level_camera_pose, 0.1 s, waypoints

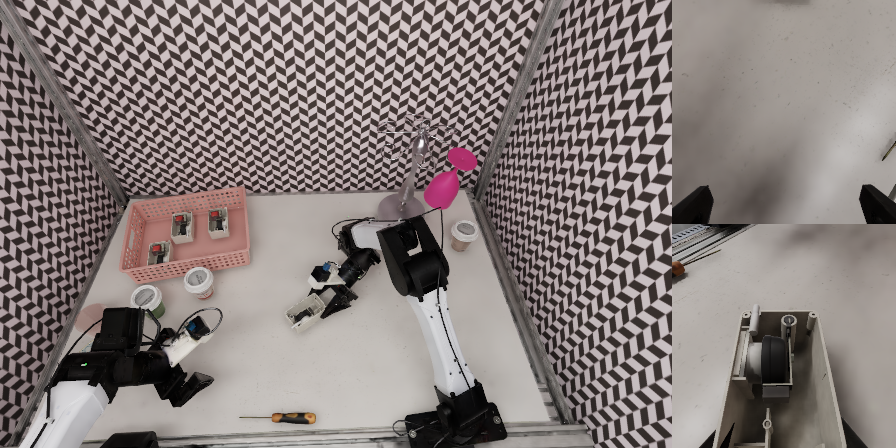R -45 851 453, -68 47 -56, -60 7 80, 56. L -286 774 282, 45 82 36, 63 -1 -77, 87. Camera 874, 0 76 65, 100 0 0
R489713363432547444440507580056 L429694320545582536563499423087

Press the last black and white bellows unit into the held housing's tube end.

R487714366430547447440499580092 L430694320548579538561501421088
